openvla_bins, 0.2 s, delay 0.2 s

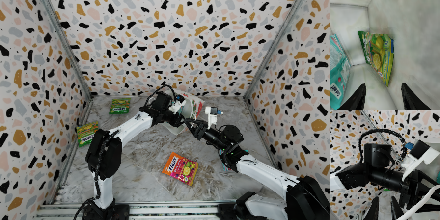R 97 47 725, -82 -50 27, 36 -10 93, 19. L 84 45 875, 69 16 71, 60 41 -68, 51. Camera 895, 2 -64 -76

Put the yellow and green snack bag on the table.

128 128 128 129 129 128 45 133 129 138 128 128 128 143
